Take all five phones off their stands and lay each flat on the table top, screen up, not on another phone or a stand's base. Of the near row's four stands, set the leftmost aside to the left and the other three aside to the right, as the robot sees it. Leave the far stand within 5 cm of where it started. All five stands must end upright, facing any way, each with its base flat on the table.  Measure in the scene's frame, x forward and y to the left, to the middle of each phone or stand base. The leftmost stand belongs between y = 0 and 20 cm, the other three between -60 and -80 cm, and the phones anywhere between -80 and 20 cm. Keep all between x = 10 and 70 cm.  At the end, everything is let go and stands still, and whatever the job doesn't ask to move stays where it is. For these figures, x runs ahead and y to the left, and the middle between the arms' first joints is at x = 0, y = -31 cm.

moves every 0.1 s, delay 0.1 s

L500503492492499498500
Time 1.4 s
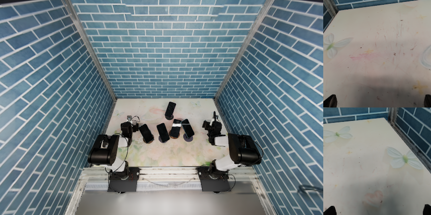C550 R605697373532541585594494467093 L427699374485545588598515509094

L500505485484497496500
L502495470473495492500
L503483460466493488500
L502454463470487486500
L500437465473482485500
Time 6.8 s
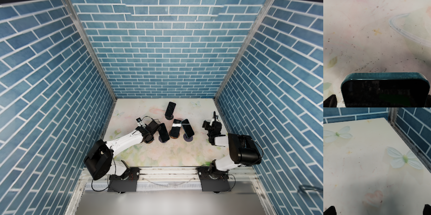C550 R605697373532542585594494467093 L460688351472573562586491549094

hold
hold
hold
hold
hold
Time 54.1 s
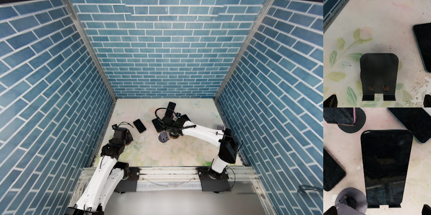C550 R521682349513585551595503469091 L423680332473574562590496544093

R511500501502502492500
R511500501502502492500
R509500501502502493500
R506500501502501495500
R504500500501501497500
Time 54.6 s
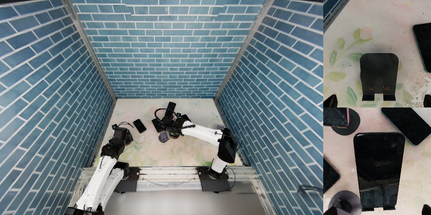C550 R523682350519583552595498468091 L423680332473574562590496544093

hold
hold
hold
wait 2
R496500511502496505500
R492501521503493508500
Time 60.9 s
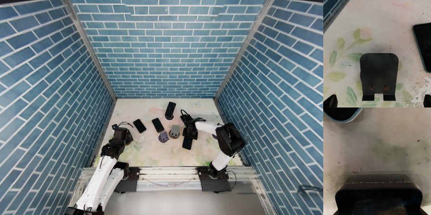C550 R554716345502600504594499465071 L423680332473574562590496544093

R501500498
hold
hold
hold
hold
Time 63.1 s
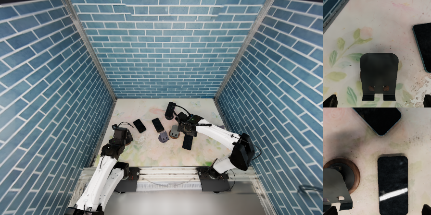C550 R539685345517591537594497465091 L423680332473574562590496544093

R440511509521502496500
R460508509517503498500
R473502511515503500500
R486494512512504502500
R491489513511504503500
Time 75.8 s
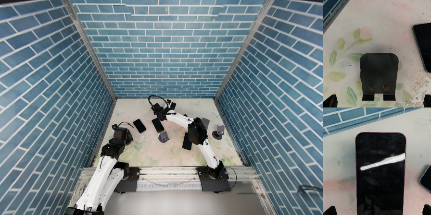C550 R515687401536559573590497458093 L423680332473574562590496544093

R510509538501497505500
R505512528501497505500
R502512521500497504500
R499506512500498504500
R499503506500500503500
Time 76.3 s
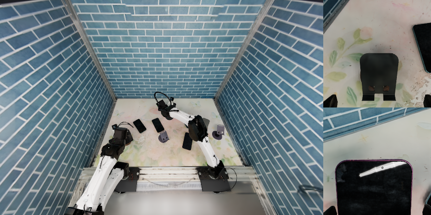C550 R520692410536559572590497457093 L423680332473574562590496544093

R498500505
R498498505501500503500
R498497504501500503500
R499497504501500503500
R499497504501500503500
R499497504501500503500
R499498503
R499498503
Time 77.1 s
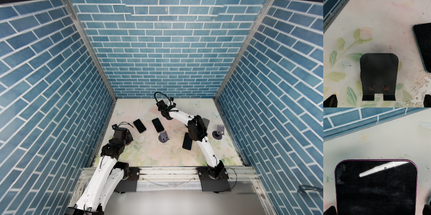C550 R520693410536559572590498457093 L423680332473574562590496544093

R499499503
R499499502
R498499502
R498500501
hold
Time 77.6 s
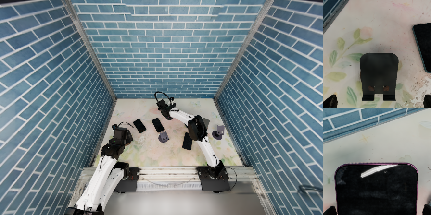C550 R520692411535560572590499456093 L423680332473574562590496544093

hold
hold
hold
R500500499500500500466
R500500499500500500466
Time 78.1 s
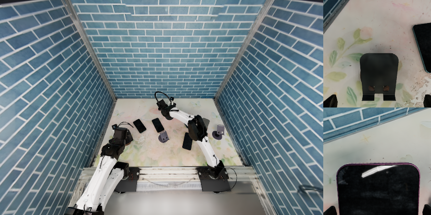C550 R520692411535560572590500457078 L423680332473574562590496544093

R500500499500500500481
R500500499500500500488
R500500499500500500488
R500500499500500500488
R502495502499500499490
R505490505
R506480505497499499490
R508471504496499498490
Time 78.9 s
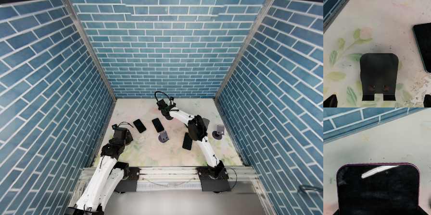C550 R520691412534561572590500457071 L423680332473574562590496544093

R507471490493496500490
R506477475489493502490
R507488452484489503490
R507482438483487506490
R508484432484485509490
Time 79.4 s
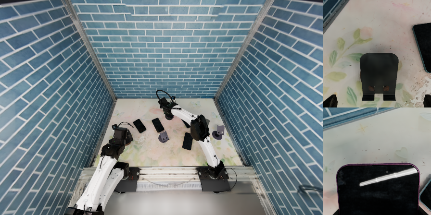C550 R524691402529573562593495462071 L423680332473574562590496544093

R504490433485484511490
R503510435484482511490
R501527440482482510490
R502542453482483508490
R503548465483485507490
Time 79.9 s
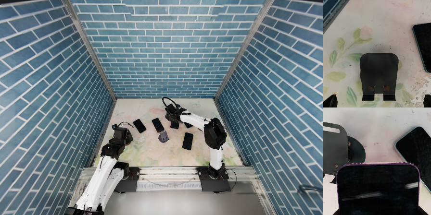C550 R528700375512589544598497479072 L423680332473574562590496544093

R502543481488489506490
R503536493491493504490
R500526499495495502490
R500524497496496500490
R501516494497496500490
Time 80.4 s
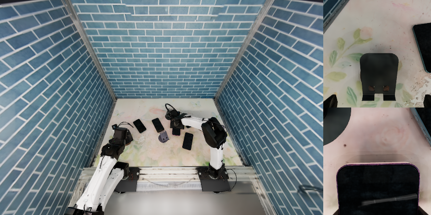C550 R530714371506594533599499486072 L423680332473574562590496544093

R502509495498497500490
R501504497
R502503497
R503503496
R503503496498498499490
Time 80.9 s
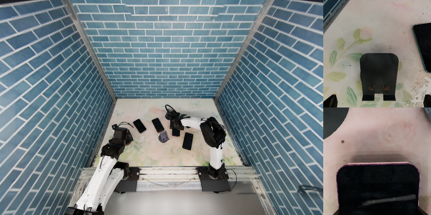C550 R529716370505594533599500487072 L423680332473574562590496544093

R503502496
R502501498
R502501498
R502501498
R502501498
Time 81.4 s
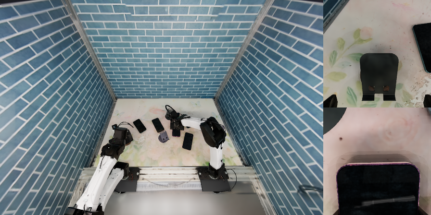C550 R530716370504595532599499488072 L423680332473574562590496544093

R502500498
R502500498
R502501498
R502501498
R501500498
R501500498
R501500498499500499521
R501500498499500499521
R501500498499500499516
R498501499
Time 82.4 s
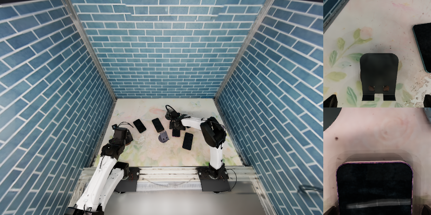C550 R531716370505595532599499488091 L423680332473574562590496544093

R498501499
R498501499
R500489494499501499500
R501477488
R501457483501497497500
R499439483505492497500
R487421487514486501500
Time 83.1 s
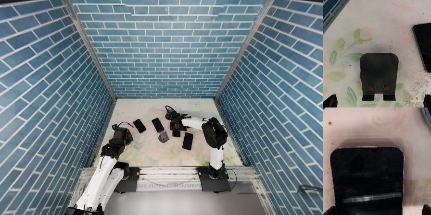C550 R532710364507596528599495491091 L423680332473574562590496544093

R479412492520482504500
R466420488525480507500
R459433483526480509500
R454466467523479508500
R451492456520479506500
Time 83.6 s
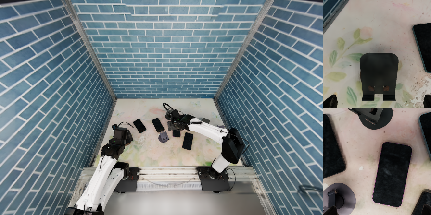C550 R519684354490587549598502518091 L423680332473574562590496544093

R456511454515481504500
R459515459513484504500
R470506476511490505500
R476498488510494506500
R482490501509499508500
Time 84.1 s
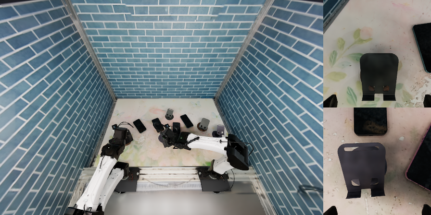C550 R508695333480584550590496542091 L423680332473574562590496544093

R487489506508501507500
R490489508507502507500
R491488507506502506500
R492489507506501506500
R492489506506501506500
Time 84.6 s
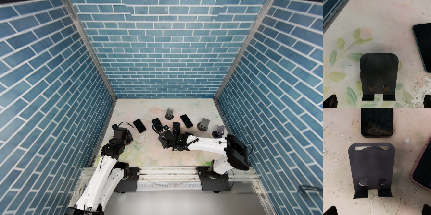C550 R506694333479582553590496543091 L423680332473574562590496544093

R493490505505501505500
R494491504503501504500
R496492503502501503500
R498495502
R499496501
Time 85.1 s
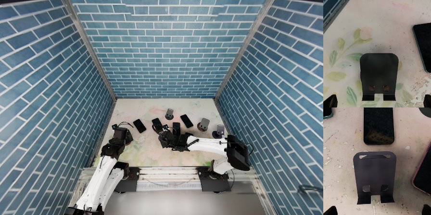C550 R505693335476579556591497542091 L423680332473574562590496544093

R499498500
hold
hold
hold
R489506507498496504500
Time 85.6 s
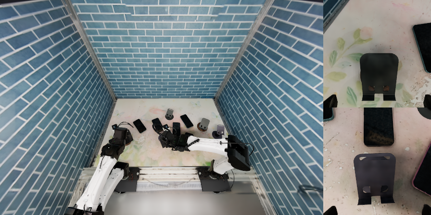C550 R505692335476579556591498541091 L423680332473574562590496544093

R479512513496492507500
R477524520496492506500
R481537525496494502500
R487538518496496499500
R491531512497497498500
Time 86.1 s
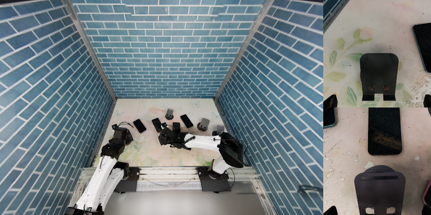C550 R501700342472580553590503543091 L423680332473574562590496544093

R493515507
R495505506500499501500
R497503505
R497503504
R498504504
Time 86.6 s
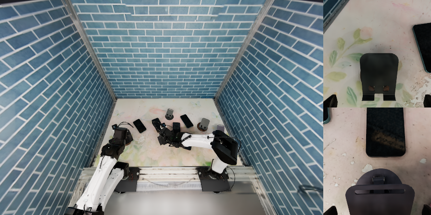C550 R500702343471579553590503544091 L423680332473574562590496544093

R499505503
R499505503
R499505503
R499505502
R498505501
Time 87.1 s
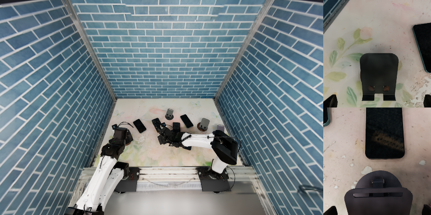C550 R500702344471579554590503543091 L423680332473574562590496544093

R498504499
R498501499
hold
hold
hold
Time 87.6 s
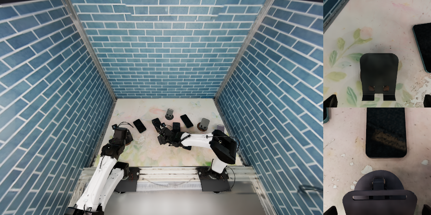C550 R499703344471580553590504544091 L423680332473574562590496544093

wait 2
R500500500500500500460
R500500500500500500460
R500500500500500500472
R500500500500500500487
R500500500500500500488
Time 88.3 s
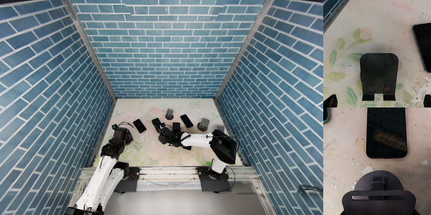C550 R499703344471580552589504544058 L423680332473574562590496544093

R500500500500500500488
R501491500
R502481499
R511466496499499499490
R520452494500498499490
R541454488500496499490
R558464484499494499490
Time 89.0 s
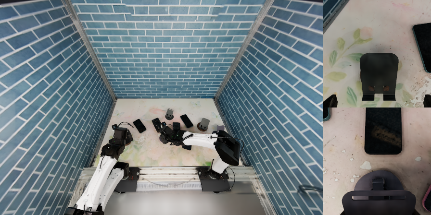C550 R504694342471581551589503546058 L423680332473574562590496544093

R576486478497493497490
R587507472495492494490
R585514469494490494490
R579512468494487496490
R570506469496484500490
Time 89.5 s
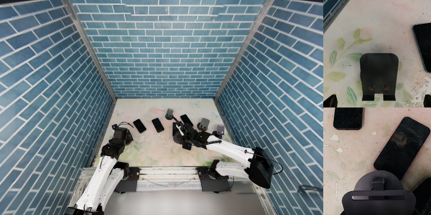C550 R537690335471583547587503549058 L423680332473574562590496544093

R565505469498482502490
R562504472501481502490
R559502476503481502490
R566500488506488500490
R571498499508495500490
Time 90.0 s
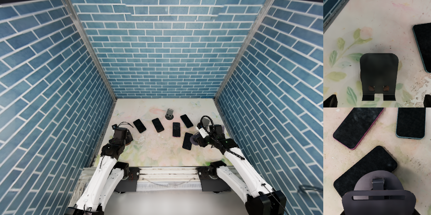C550 R571688332470580552587501548058 L423680332473574562590496544093

R563508501507498500490
R551515503506498501490
R522524500505494503490
R503530498504493505490
R487528494503493506490
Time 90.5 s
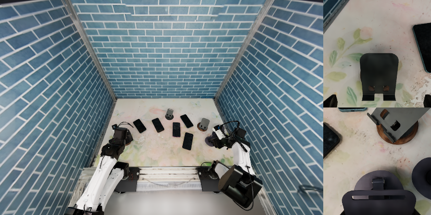C550 R596697331477582553592500539058 L423680332473574562590496544093

R483524492501495508490
R486512496501496507490
R488505498502497506490
R488502498502498506490
R487501497502498506490
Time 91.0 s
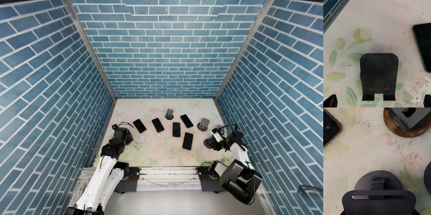C550 R594703330475582552591501542058 L423680332473574562590496544093

R487502496501498507490
R486502496501498507490
R488501496501498506490
R491500497500499504490
R494499498
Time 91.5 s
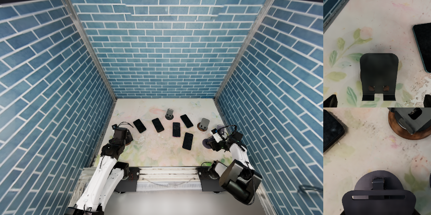C550 R592703330471580553590504544058 L423680332473574562590496544093

R497500498
R498501498
R499501498
hold
hold
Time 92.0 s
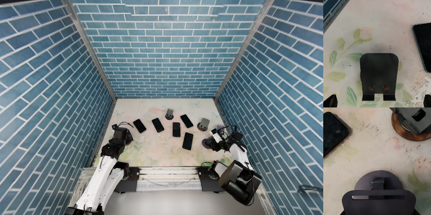C550 R591703329470579553590505544058 L423680332473574562590496544093

hold
hold
hold
R501501500500500500527
R501501500500500500527
R501501500500500500519
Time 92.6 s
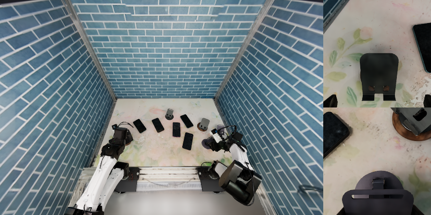C550 R591703329469579553590506544083 L423680332473574562590496544093

hold
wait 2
R499496493498499501500
R497490485497497502500
R497477477496496503500
R497463473497495504500
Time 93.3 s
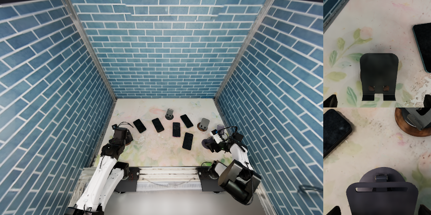C550 R591702326467580550589509544083 L423680332473574562590496544093

R502453482500497501500
R505451490501499500500
R503461495501499499500
R502470497501499500500
R498484496
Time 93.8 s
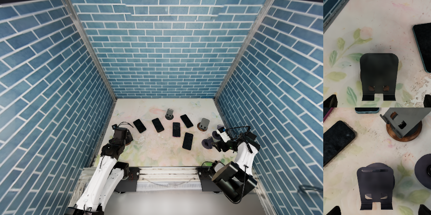C550 R596685324471579554590503543083 L423680332473574562590496544093

R496491496
R496495497
R497495498
R498495499
R499495499
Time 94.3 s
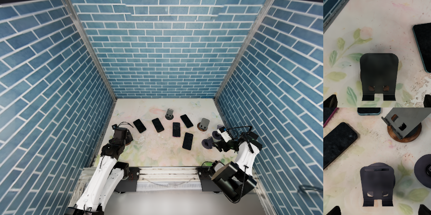C550 R595684323470579553590505544083 L423680332473574562590496544093

R499495500
R500497500
hold
hold
hold
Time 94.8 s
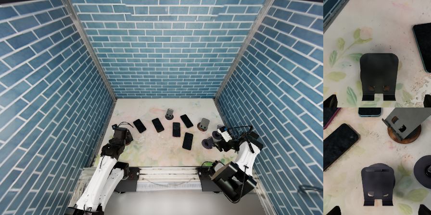C550 R595683323469579553589505544083 L423680332473574562590496544093

hold
hold
hold
hold
hold
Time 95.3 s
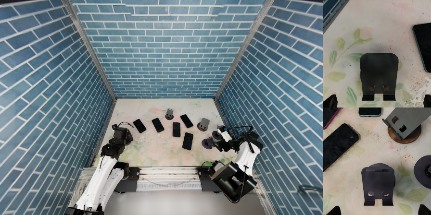C550 R595683323469579553590505544083 L423680332473574562590496544093

hold
hold
hold
hold
hold
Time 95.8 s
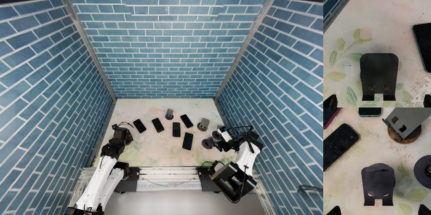C550 R595683323469579553590505544083 L423680332473574562590496544093

hold
hold
hold
hold
hold
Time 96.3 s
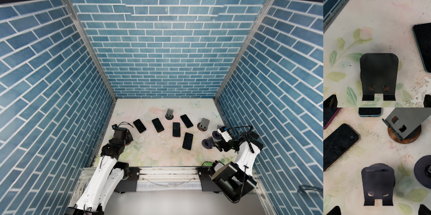C550 R595683323469579553590505544083 L423680332473574562590496544093

done
